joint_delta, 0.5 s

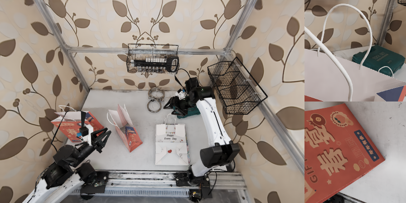R joints 9 92 105 -85 -37 26, 299 -156 304, 16 64 -76, -12 -75 -65, 61. L joints -41 7 28 -22 -3 -11, 165 172 298, 78 -62 -1, -61 -77 19, 27. Camera -118 -60 891, 63 0 -77, 1 -100 0

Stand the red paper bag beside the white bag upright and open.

R500500500500500500501 L498495504493492506501
